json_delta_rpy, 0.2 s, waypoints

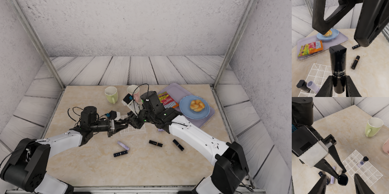R 304 22 247, 36 72 -58, 86 -50 -9, 45. L 308 50 169, 22 -94 -25, -98 -20 -9, 19. Camera -129 -57 884, 66 0 -75, 0 -100 0

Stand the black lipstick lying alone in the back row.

{"right": {"position": {"x": 1.1, "y": -0.8, "z": -4.2}, "rotation": {"roll": -0.3, "pitch": 0.4, "yaw": -0.1}, "grip": 0.50}, "left": {"position": {"x": -0.4, "y": 0.2, "z": 1.2}, "rotation": {"roll": 0.1, "pitch": -0.2, "yaw": 0.0}, "grip": 0.06}}
